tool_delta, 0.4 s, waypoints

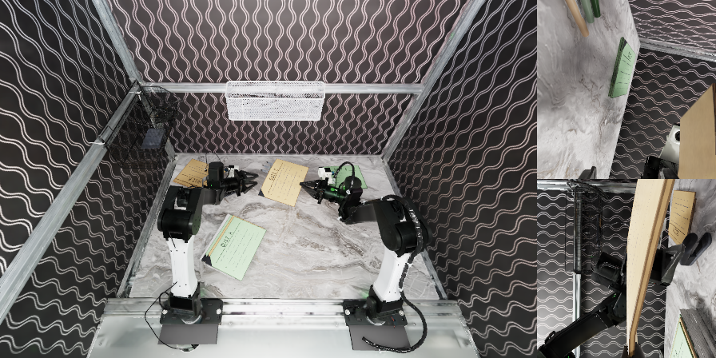R 140 702 534, -93 0 38, 1 100 2, 3. L -57 765 609, 87 25 42, 15 -96 24, 38. Camera 879, 0 78 63, 100 0 0

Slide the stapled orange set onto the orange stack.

R493504498499496503497 L479536493488492510501
